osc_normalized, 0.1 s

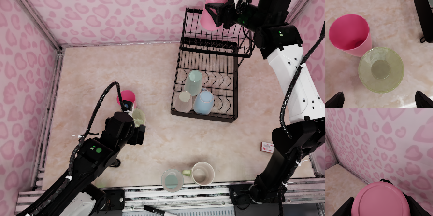R 570 -140 402, 78 58 -23, 60 -80 2, 68. L 264 170 129, 61 -17 -78, -27 -96 -1, 90. Camera 27 52 860, 38 -1 -93, -4 -100 -1

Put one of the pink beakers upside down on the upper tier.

[0.070, 0.045, -0.009, 0.002, -0.004, 0.000, 0.39, 0.032, -0.008, -0.030, 0.000, 0.000, 0.000, -0.99]
